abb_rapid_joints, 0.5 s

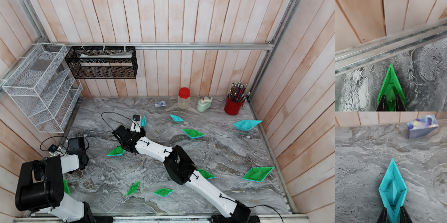R joints 55 164 145 -32 56 45, 481 128 29, 87 -18 -45, -20 -98 1, 17. L joints 14 89 31 1 -40 -45, 275 480 33, 27 71 -65, 94 -35 0, 8. Camera -141 -28 901, 65 0 -76, -1 -100 -1
T_ROB_R: MoveAbsJ [55.1,164.4,144.8,-31.5,56.1,44.8], vmax, fine, tool0;
T_ROB_R: g_MoveTo 17.2;
T_ROB_L: MoveAbsJ [13.6,89.1,31.1,0.7,-39.7,-45.2], vmax, fine, tool0;
T_ROB_L: g_MoveTo 7.6;

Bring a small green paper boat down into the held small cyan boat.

T_ROB_R: MoveAbsJ [54.5,154.8,140.2,-30.1,53.0,42.3], vmax, fine, tool0;
T_ROB_R: g_MoveTo 13.7;
T_ROB_L: MoveAbsJ [13.4,82.8,33.6,-6.3,-39.5,-43.9], vmax, fine, tool0;
T_ROB_L: g_MoveTo 4.8;
